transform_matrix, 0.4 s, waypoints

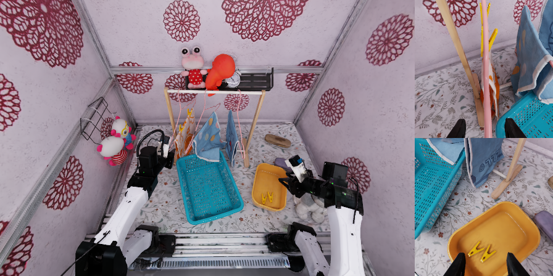R 199 -262 245, 63 43 -65, 57 -82 0, 42. L 352 238 243, 90 -24 -38, -31 -94 -14, 42. Camera -129 63 896, 64 0 -76, -1 -100 0
right matrix: 0.532 0.568 0.627 0.199 0.369 -0.823 0.432 -0.262 0.762 0.002 -0.648 0.245; gripper: 0.042
left matrix: 0.319 -0.308 0.896 0.352 -0.245 -0.940 -0.236 0.238 0.915 -0.144 -0.376 0.243; gripper: 0.042

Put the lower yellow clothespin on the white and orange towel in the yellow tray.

right matrix: 0.532 0.569 0.627 0.199 0.369 -0.822 0.433 -0.262 0.762 0.001 -0.647 0.245; gripper: 0.043
left matrix: 0.317 -0.308 0.897 0.353 -0.245 -0.940 -0.236 0.238 0.916 -0.144 -0.373 0.245; gripper: 0.037
